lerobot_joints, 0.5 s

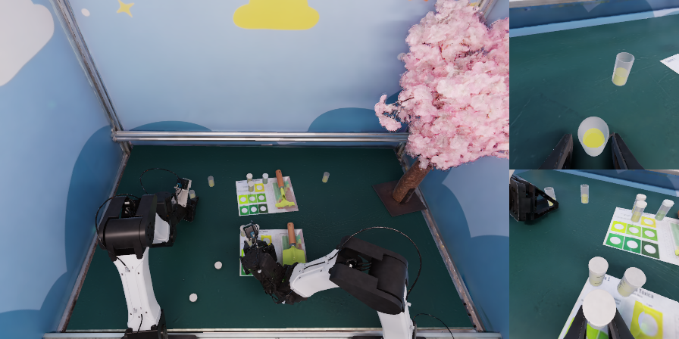R joints 66 116 50 33 37 18, 289 68 43, 83 33 -45, 39 -92 6, 19. L joints 5 122 44 51 21 11, 478 283 14, 86 -29 -42, -32 -95 0, 38. Camera -129 64 895, 65 -1 -76, 0 -100 1
{"right_j1.pos": 65.5, "right_j2.pos": 115.7, "right_j3.pos": 49.6, "right_j4.pos": 32.5, "right_j5.pos": 37.5, "right_j6.pos": 18.2, "right_grip.pos": 21, "left_j1.pos": 4.9, "left_j2.pos": 122.0, "left_j3.pos": 44.2, "left_j4.pos": 51.0, "left_j5.pos": 20.7, "left_j6.pos": 10.6, "left_grip.pos": 40}

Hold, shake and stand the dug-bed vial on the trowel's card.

{"right_j1.pos": 64.7, "right_j2.pos": 122.7, "right_j3.pos": 50.9, "right_j4.pos": 42.2, "right_j5.pos": 35.3, "right_j6.pos": 18.3, "right_grip.pos": 7, "left_j1.pos": 4.9, "left_j2.pos": 122.0, "left_j3.pos": 44.2, "left_j4.pos": 51.0, "left_j5.pos": 20.7, "left_j6.pos": 10.6, "left_grip.pos": 40}
